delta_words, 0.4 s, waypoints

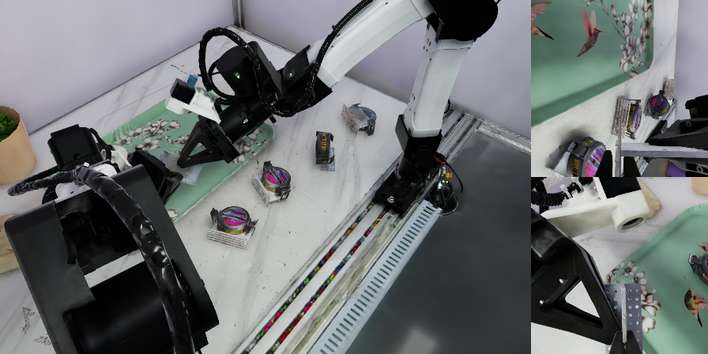R -137 504 488, -81 46 -37, -25 30 92, 2. L -155 526 460, 42 57 71, 44 -81 39, 5. Camera 648, 1 75 66, 100 -1 0

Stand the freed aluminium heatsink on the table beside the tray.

R right 1 down 1 tipaway 0 close 2 L left 4 up 6 near 8 open 13
